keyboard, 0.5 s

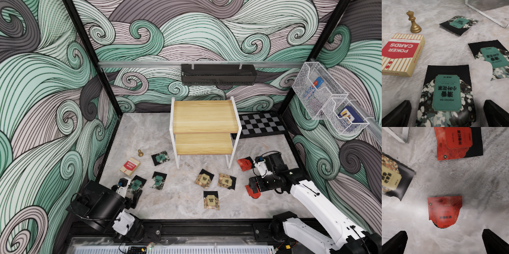R 327 798 322, -9 95 30, 97 2 23, 93. L -297 871 322, 34 49 80, 92 1 -39, 92. Camera 890, 0 76 64, 100 0 0

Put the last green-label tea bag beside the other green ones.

L> a6 r65 s12
